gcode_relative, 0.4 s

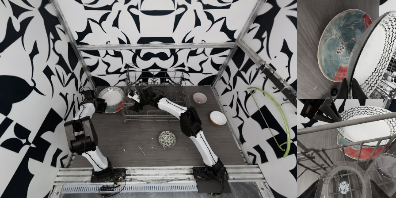R 435 185 131, 13 85 -51, 98 -19 -5, 68. L 442 384 116, 60 -17 -79, 75 -22 62, 4. Camera -120 67 885, 63 -1 -78, -2 -100 0

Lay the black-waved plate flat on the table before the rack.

T1 G91 G1 X0.0 Y0.0 Z0.0 A0.0 B0.0 C0.0 S79.7
T2 G91 G1 X-33.7 Y2.9 Z4.7 A-0.9 B1.7 C1.1 S0.0
